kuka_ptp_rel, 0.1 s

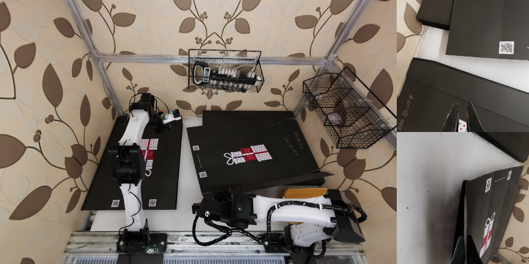R joints 81 88 65 -52 36 -25, 147 -8 149, 63 14 -76, 75 13 65, 2. L joints -1 124 119 -64 29 70, 494 219 177, 32 -48 -81, -93 -30 -19, 9. Camera -123 79 885, 64 -1 -77, -1 -100 1

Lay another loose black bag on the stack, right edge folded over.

R: PTP_REL {A1 1.62, A2 -0.25, A3 -0.03, A4 -0.25, A5 0.15, A6 0.39}
R: GRIP(0.0)
L: GRIP(8.2)
